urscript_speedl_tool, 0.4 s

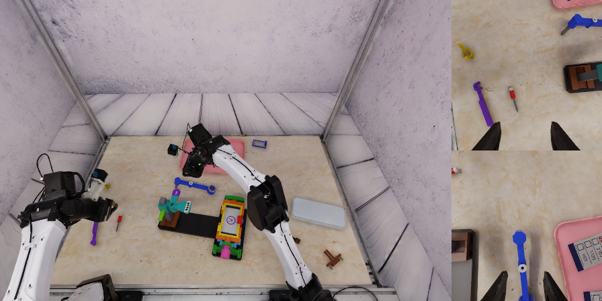R -156 748 562, -56 81 18, 23 -6 97, 34. L -392 699 381, 14 82 55, 97 0 -25, 48. Camera 892, 0 75 66, 100 0 0

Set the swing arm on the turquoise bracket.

speedl(in_tool([-0.067, -0.011, 0.040, 0.12, -0.04, -0.06]), a=5) # right
rq_move(154) # right
speedl(in_tool([0.000, 0.000, 0.000, 0.00, 0.00, 0.00]), a=5) # left
rq_move(118) # left
